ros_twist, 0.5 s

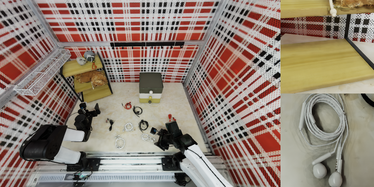R 135 -183 68, 23 50 -84, 91 -41 0, 62. L 371 324 139, 99 15 -8, 15 -99 3, 87. Camera -51 -69 794, 64 0 -77, -1 -100 -1

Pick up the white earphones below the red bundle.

right_twist: {linear: {x: 0.014, y: 0.034, z: -0.032}, angular: {x: 0.00, y: 0.00, z: -0.02}}
right_gripper: {position: 0.062}
left_twist: {linear: {x: 0.000, y: 0.000, z: 0.000}, angular: {x: 0.00, y: 0.00, z: 0.00}}
left_gripper: {position: 0.087}
